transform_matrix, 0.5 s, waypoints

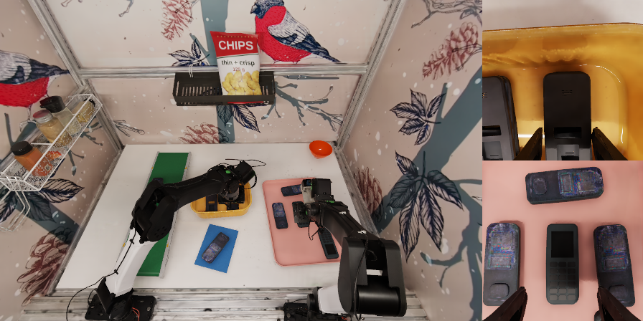R 327 -301 65, 48 6 -87, 13 -99 1, 66. L 395 -16 38, 34 3 -94, 8 -100 0, 46. Camera -131 -86 847, 68 4 -74, 4 -100 -1
right matrix: 0.867 0.132 0.481 0.327 0.119 -0.991 0.058 -0.301 0.484 0.006 -0.875 0.065; gripper: 0.066
left matrix: 0.938 0.084 0.336 0.395 0.078 -0.996 0.032 -0.016 0.337 -0.004 -0.941 0.038; gripper: 0.046

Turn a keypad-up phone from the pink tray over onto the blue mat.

right matrix: 0.878 0.132 0.461 0.329 0.119 -0.991 0.057 -0.301 0.464 0.005 -0.886 0.044
left matrix: 0.938 0.046 0.343 0.373 0.043 -0.999 0.016 -0.006 0.343 -0.001 -0.939 0.121; gripper: 0.035
